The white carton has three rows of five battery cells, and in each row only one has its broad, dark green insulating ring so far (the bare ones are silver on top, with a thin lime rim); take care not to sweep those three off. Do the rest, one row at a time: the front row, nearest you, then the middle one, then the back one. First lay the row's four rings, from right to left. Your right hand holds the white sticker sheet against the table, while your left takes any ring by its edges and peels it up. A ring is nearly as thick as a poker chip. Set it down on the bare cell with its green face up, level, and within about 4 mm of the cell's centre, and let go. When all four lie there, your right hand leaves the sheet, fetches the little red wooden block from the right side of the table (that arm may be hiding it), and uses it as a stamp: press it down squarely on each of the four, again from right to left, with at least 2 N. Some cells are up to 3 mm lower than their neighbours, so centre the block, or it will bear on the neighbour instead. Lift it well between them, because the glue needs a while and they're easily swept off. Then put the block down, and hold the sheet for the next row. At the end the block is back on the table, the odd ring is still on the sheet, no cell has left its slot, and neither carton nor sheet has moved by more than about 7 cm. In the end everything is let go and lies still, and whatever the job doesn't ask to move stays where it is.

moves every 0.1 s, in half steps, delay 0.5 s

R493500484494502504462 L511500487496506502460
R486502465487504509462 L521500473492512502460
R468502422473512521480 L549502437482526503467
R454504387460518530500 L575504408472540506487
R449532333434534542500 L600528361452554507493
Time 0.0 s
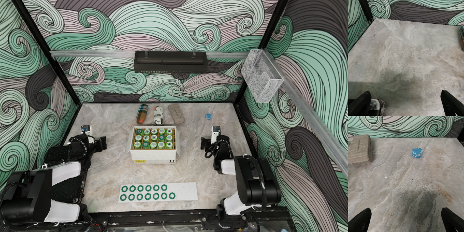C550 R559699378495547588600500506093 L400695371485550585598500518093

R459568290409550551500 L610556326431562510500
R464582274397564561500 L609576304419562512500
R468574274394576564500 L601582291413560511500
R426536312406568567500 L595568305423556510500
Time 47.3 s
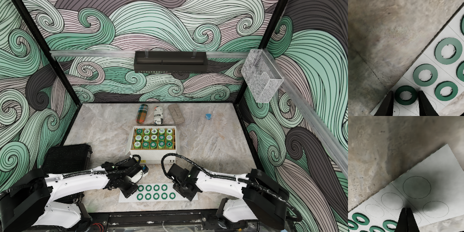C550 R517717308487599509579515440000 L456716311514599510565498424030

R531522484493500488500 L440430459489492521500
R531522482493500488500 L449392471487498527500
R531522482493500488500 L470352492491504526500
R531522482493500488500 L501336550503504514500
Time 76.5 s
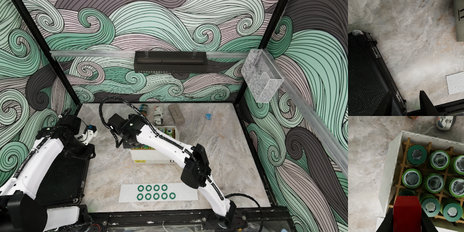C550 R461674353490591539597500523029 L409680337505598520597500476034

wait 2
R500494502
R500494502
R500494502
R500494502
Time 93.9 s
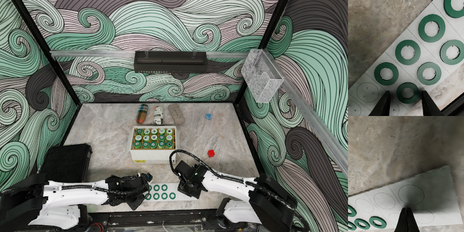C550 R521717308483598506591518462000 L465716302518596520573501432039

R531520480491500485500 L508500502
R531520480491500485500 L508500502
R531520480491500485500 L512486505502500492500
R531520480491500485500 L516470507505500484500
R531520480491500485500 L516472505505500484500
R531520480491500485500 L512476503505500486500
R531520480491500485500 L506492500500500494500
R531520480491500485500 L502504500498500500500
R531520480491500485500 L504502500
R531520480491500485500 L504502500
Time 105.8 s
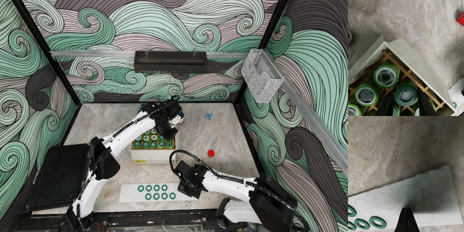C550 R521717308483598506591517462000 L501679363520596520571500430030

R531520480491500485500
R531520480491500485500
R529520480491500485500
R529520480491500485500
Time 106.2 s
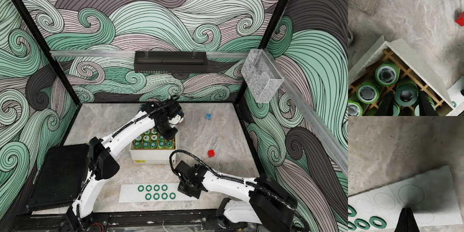C550 R521717308483598506591517462000 L501678363520596520571500430030

R531520480491500485500
R531520480491500485500 L502500500500500500504
R529520480491500485500
R531520480491500485500
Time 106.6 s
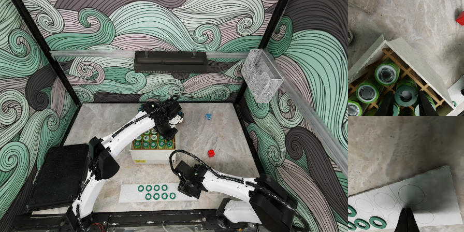C550 R521717308483598506591517462000 L500678363520596520571500430030

R531520480491500485500
R529520480491500485500
R529520480491500485500
R531520480491500485500
R531520480491500485500
R529520480491500485500
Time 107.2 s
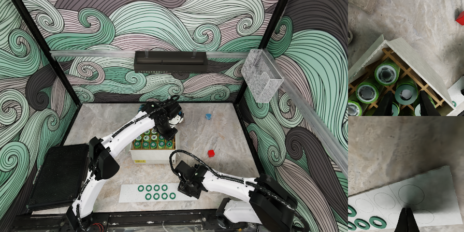C550 R521717308483598506591517462000 L500678363520596520571500430034

R529520480491500485500
R529520480491500485500
R529520480491500485500
R531520480491500485500
R529520480491500485500
R529520480489500485500 L500492500
R529520480491500485500 L500482502502500498500
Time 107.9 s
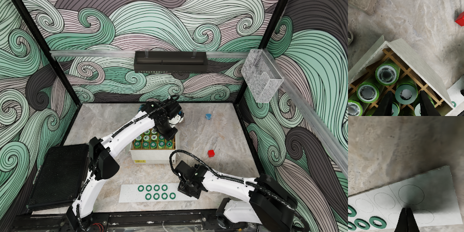C550 R521717308483598506591517462000 L501677363520596520571500430034

R529520480491500485500 L502470502506500494500
R529520480491500485500 L500472500504500494500
R529520480491500485500 L489458481506500492500
R529520480491500485500 L480442465509500490500
R529520480491500485500 L450444423509498490500
R531520480489500485500 L434450394509498488500
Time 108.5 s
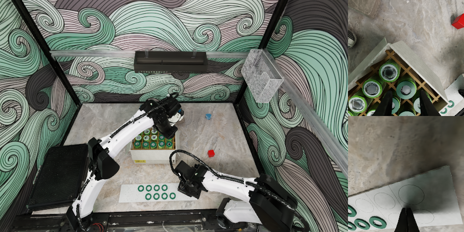C550 R521717308483598506591517462000 L501674364522595522571500430034

R531520480489500485500 L432470380511498485500
R529520480491500485500 L446478391517498479500
R529520480489500485500 L461516410519498475500
R529520480489500485500 L468552422519500477500
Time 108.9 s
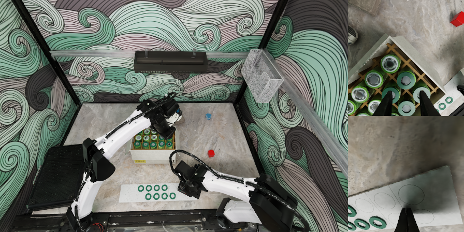C550 R521717308484598506591517462000 L497671360522595522572500430034

R529520480491500485500 L475598437515498483500
R529520480489500485500 L483624451513498485500
R529520480489500485500 L482640457509498490500
R529520480491500485500 L476644459504500494500
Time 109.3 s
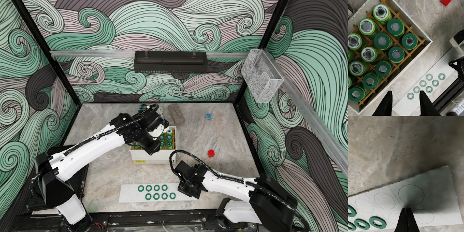C550 R521717308484598506591517462000 L484666338527593524571498430034

R529520480491500485500 L476624463504500498500
R529520480489500485500 L476608467502502500500
R529520480489500485500 L483578479502500502500
R529520480489500485500 L485560487500500504500
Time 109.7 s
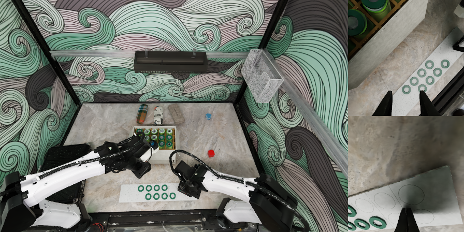C550 R521717308484598506591517462000 L475684322530592526571497429034

R529520480489500485500 L494534498
R529520480489500485500 L496524500
R529520480491500485500 L496518500
R529520480491500485500 L494516500
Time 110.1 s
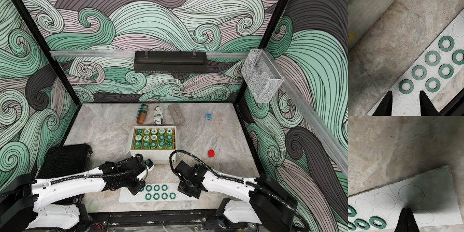C550 R521717308484598506591517462000 L467706313526594522570497429034

R529520480489500485500 L492518498
R529520480489500485500 L492516498
R529520480489500485500 L496508498
R529520480491500485500
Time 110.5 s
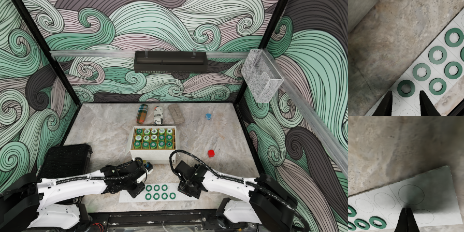C550 R521717308484598506591517462000 L467709313526594522570497429034

R529520480491500485500
R529520480489500485500
R529520480489500485500
R529520480491500485500 L500508498498502504506
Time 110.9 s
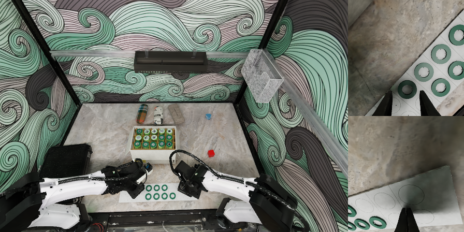C550 R521717308484598506591517462000 L466711312525594522570498429034

R529520480491500485500 L502516496496502506506
R529520480489500485500 L504520496496502508500
R529520480489500485500 L506516498496502506500
R529520480491500485500 L508508502498502504500
R529520480491500485500 L510502505
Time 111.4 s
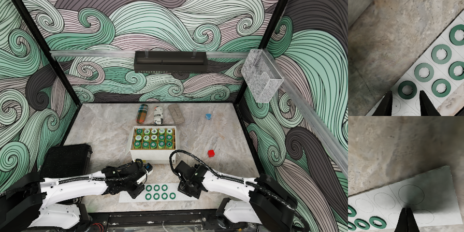C550 R521717308484598506591517462000 L466711312524594522570498429035

R529520480489500485500 L510500505
R529520480489500485500 L508500502
R529520480489500485500 L508500502
R529520480491500485500 L508500502
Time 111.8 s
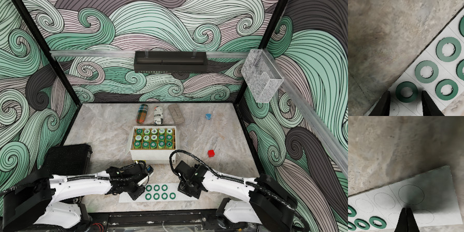C550 R521717308484598506591517462000 L465715311520596519569500428039

R529520480491500485500 L508500502
R529520480489500485500 L508500502
R529520480489500485500 L506500502
R529520480489500485500 L506500502
R529520480489500485500 L506500502
R529520480489500485500 L506500502498500500489
R529520480491500485500 L506500502498500500489
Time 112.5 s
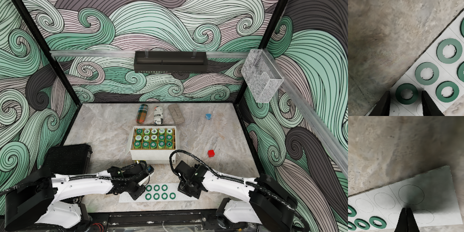C550 R521717308484598506591517462000 L466716311519596519569500428039

R529520480489500485500 L504500500498500500494
R529520480489500485500
R529520480489500485500
R529520480489500485500
R529520480489500485500 L510494495491504489500
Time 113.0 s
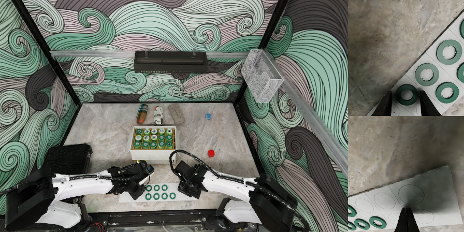C550 R521717308484598506591517462000 L466716312519596519569500428033

R529520480489500485500 L519488489483508481500
R529520480489500485500 L517474489484506471500
R529520480489500485500 L515462491488506465500
R529520480489500485500 L501448490500502470500
R529520480489500485500 L485440489511498481500
R529520480489500485500 L461434480504498500500
R529520480489500485500 L440432469493498520500
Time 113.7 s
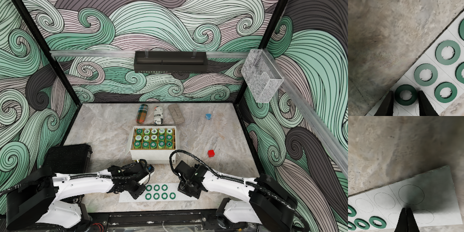C550 R521717308484598506591517462000 L466716312521596516569497428030

R529520480489500485500 L451396481489504527500
R529520480489500485500 L472354494493510526500
R529520480489500485500 L508332542503512512500
R529520480489500485500 L526338580510510507500
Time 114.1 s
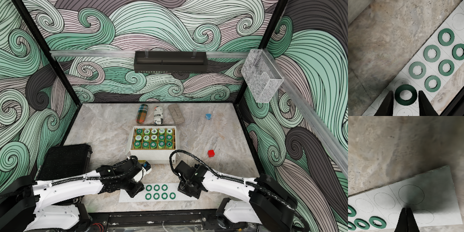C550 R521717308484598506591517462000 L466708311534592517569488428030

R529520480489500485500 L522400613505504514500
R529520480489500485500 L519444633499502520500
R529520480489500485500 L517482639495500522500
R529520480489500485500 L520496641497498520500
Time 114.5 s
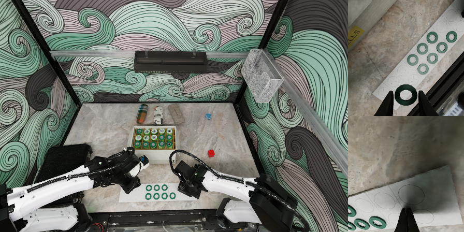C550 R521717308484598506591517462000 L466688312531594517568491427030

R529520480489500485500 L527494626501500510500
R529520480489500485500 L530490616506500502500
R529520480489500485500 L514496573
R529520480489500485500 L498506538500500504500
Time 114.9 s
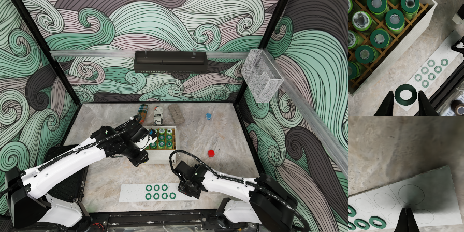C550 R521717308484598506591517462000 L474671334528594521569496428030

R529520480489500485500 L490506507
R529520480489500485500 L492498502
R529520480489500485500 L492492502
R529520480489500485500 L492490502
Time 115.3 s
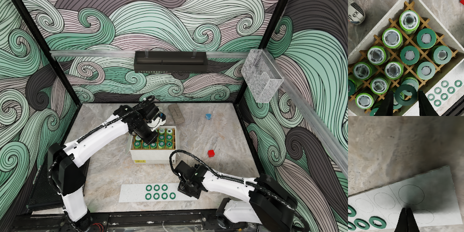C550 R521717308484598506591517462000 L481672356523595522571499430030

R529520480489500485500 L492490502
R529520480489500485500 L492494502
R529520480489500485500 L492498500
R529520480491500485500 L494498500
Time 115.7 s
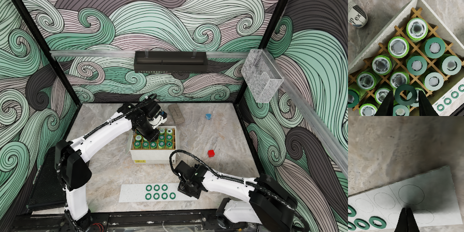C550 R521717308484598506591517462000 L481674359522595522572499430030

R529520480489500485500
R529520480489500485500
R529520480491500485500
R529520480489500485500
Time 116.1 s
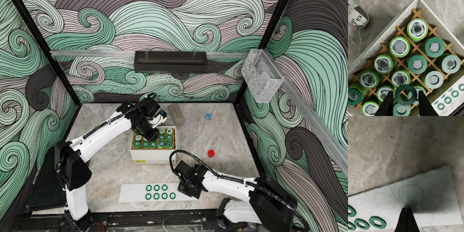C550 R521717308484598506591517462000 L480673359521595522571500430030

R529520480489500485500 L504504508
R529520480491500485500 L505512516498498500500
R529520480491500485500 L507518520
R529520480489500485500 L507528518
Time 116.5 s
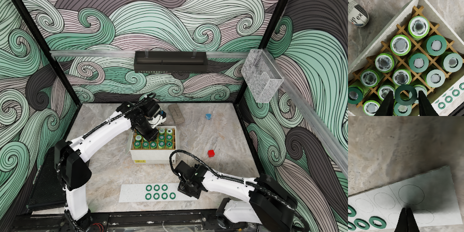C550 R521717308484598506591517462000 L480673359521595521571500430030

R529520480489500485500 L505530510496500504500
R529520480489500485500 L508526508
R529520480489500485500 L506522506496500502500
R529520480489500485500 L506516506
R529520480489500485500 L506510504
R529520480489500485500 L504508504
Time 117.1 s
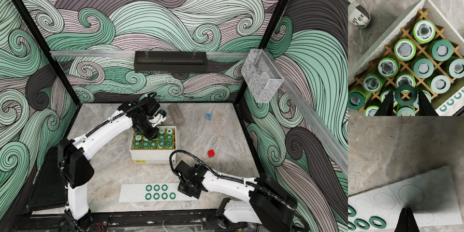C550 R521717308484598506591517462000 L480675362520596521572500430030

R529520480489500485500 L504506502
R529520480489500485500 L504506502
R529520480489500485500 L504506502
R529520480491500485500 L504506502
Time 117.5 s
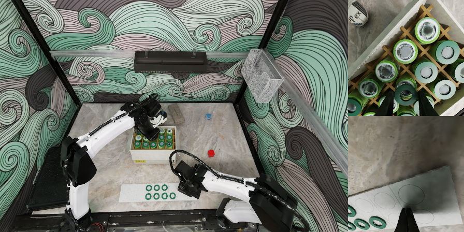C550 R521717308484598506591517462000 L480677362519596519572500430030

R529520480491500485500 L504506502
R529520480489500485500 L504504504
R529520480489500485500 L502500502
R529520480489500485500
R529520480491500485500
R529520480489500485500
R529520480489500485500 L500498500500500500504
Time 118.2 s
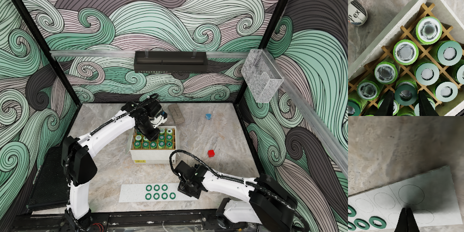C550 R521717308484598506591517462000 L480678362519596519572500430030

R529520480489500485500
R529520480491500485500
R529520480491500485500
R529520480489500485500
R529520480489500485500
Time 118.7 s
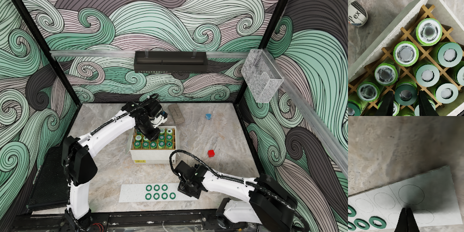C550 R521717308484598506591517462000 L481678363519596519572500430031

R529520480491500485500
R529520480491500485500
R529520480489500485500
R529520480489500485500
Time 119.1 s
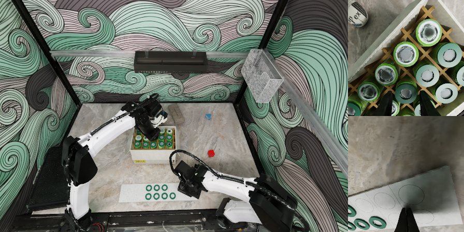C550 R521717308484598506591517462000 L481678363519596519572500430034

R529520480489500485500
R529520480491500485500
R529520480489500485500
R529520480489500485500
R529520480489500485500 L500492500502500498500
R529520480491500485500 L500482500504500496500
R529520480489500485500 L500464500508500494500
R529520480489500485500 L500446500513500491500
R529520480491500485500 L499430474513496489500
R529520480491500485500 L499420446513492489500
R529520480489500485500 L505426398513486485500
R529520480489500485500 L514450361513484483500
R529520480489500485500 L524498347513484479500
R529520480489500485500 L533528364515484473500
R529520480491500485500 L528574385511482473500
R529520480489500485500 L527602399507482474500
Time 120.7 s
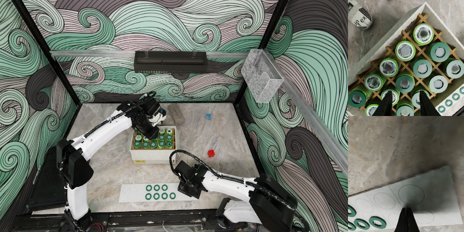C550 R521717308484598506591517462000 L480671360522595523573500432034

R529520480489500485500 L519620403505488482500
R529520480491500485500 L515624401503494486500
R529520480491500485500 L505610414503500490500
R529520480489500485500 L496600428502504494500
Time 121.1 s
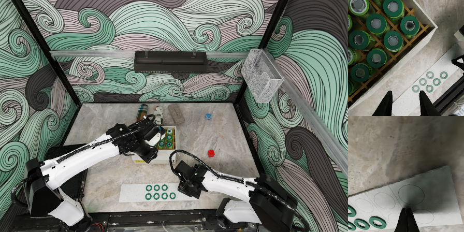C550 R521717308484598506591517462000 L482674332526593526574498433034

R529520480489500485500 L492570458504502496500
R529520480491500485500 L489552477504500500500
R529520480489500485500 L496528494
R529520480489500485500 L498516500
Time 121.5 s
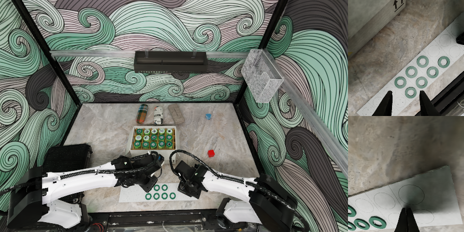C550 R521717308484598506591517462000 L481698312525594522574496433034

R529520480489500485500 L498508500
R529520480491500485500 L496506498
R529520480491500485500 L494506498
R529520480489500485500 L494508498
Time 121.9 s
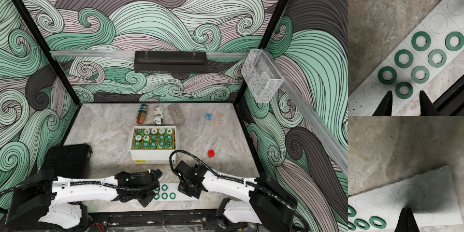C550 R521717308484598506591517462000 L478710303523595520573497431034

R529520480489500485500 L494506498
R529520480489500485500
R529520480491500485500
R529520480491500485500 L502496500
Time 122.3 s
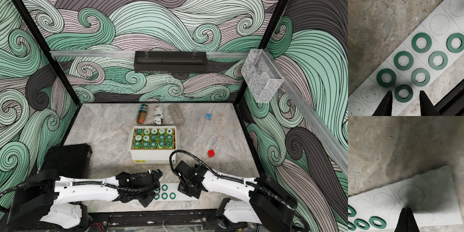C550 R521717308484598506591517462000 L478711304524595521573497432034

R529520480489500485500 L502496500
R529520480489500485500
R529520480491500485500
R529520480491500485500
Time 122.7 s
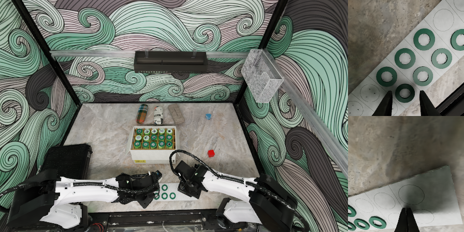C550 R521717308484598506591517462000 L477712303523595522573498432034

R529520480489500485500 L498504498498500502506
R529520480489500485500 L496512496498500504506
R529520480491500485500 L494516496496500506500
R529520480491500485500 L494522494496500508500
R529520480489500485500 L492524494495500510500
R529520480489500485500 L492524494495500510500
R529520480491500485500 L494518496496500508500
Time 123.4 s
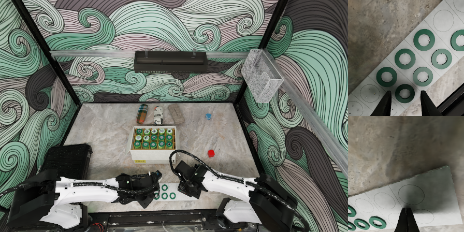C550 R521717308484598506591517462000 L478712303523595522573498432038

R529520480491500485500 L494512498498500506500
R529520480489500485500 L496510498
R529520480489500485500 L496508498
R529520480491500485500 L496508498
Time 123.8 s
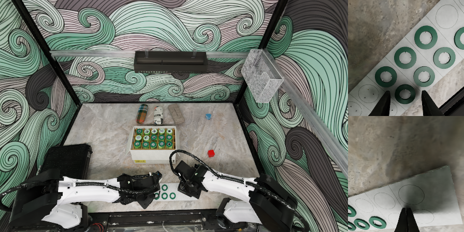C550 R521717308484598506591517462000 L477714303521595521573499432039

R529520480491500485500 L496508498
R529520480489500485500 L496508498
R529520480489500485500 L498506500
R529520480489500485500
R529520480491500485500
R529520480491500485500
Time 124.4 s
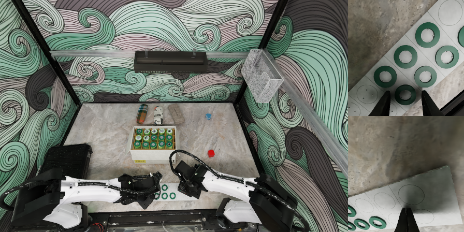C550 R521717308484598506591517462000 L477715303520596521573500432039

R529520480489500485500 L500500500500500500489
R529520480489500485500 L502498500500500500489
R529520480489500485500 L502500500498502500493
R529520480489500485500
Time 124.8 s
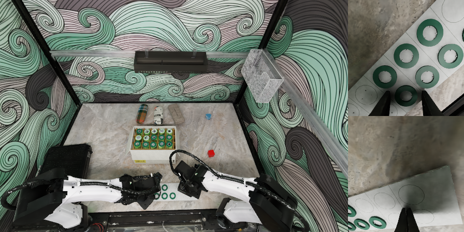C550 R521717308484598506591517462000 L476716302518596520573500432039

R529520480489500485500
R529520480489500485500
R529520480489500485500 L511494491491504487500
R529520480489500485500 L521488487483508479500
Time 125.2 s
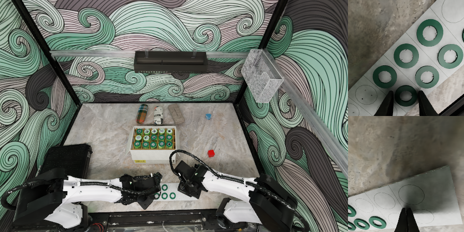C550 R521717308484598506591517462000 L476716303518596520573500432030

R529520480489500485500 L517474489484506471500
R529520480489500485500 L513460491486504463500
R529520480489500485500 L495450490498502470500
R529520480489500485500 L474446495507498482500
R529520480489500485500 L449436489506502508500
R529520480489500485500 L427428484498506528500
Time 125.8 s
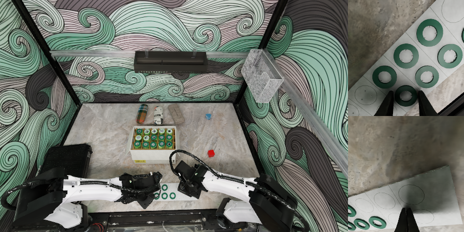C550 R521717308484598506591517462000 L476715303520596517573497432030

R529520480489500485500 L446382497498518530500
R529520480489500485500 L473340511503528522500
R529520480489500485500 L498328566510526507500
R529520480489500485500 L510342609514522499500
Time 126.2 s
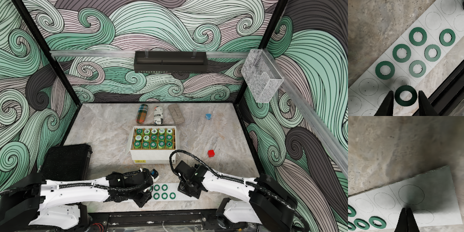C550 R521717308484598506591517462000 L476708301533593515572486432030

R529520480489500485500 L486414645510512509500
R529520480489500485500 L471468659503508516500
R529520480489500485500 L463500660499504518500
R529520480489500485500 L471502663499502514500
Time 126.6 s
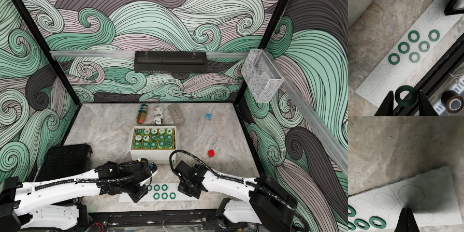C550 R521717308484598506591517462000 L474686304528595515567492427030

R529520480489500485500 L490496650504502504500
R529520480489500485500 L499492636508500498500
R529520480491500485500 L497504584504502498500
R529520480489500485500 L494512546500502500500
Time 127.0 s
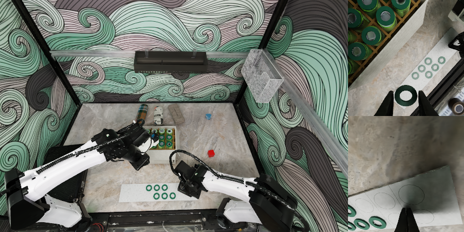C550 R521717308484598506591517462000 L474671330526594521569498427030

R529520480489500485500 L495510514
R529520480489500485500 L500500506
R529520480489500485500 L502494504
R529520480489500485500 L502494504
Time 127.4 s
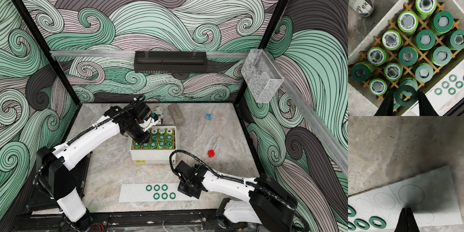C550 R521717308484598506591517462000 L471672356521595523572502430030

R529520480489500485500 L502494504
R529520480491500485500 L502494504
R529520480489500485500 L502494504
R529520480489500485500 L502494504
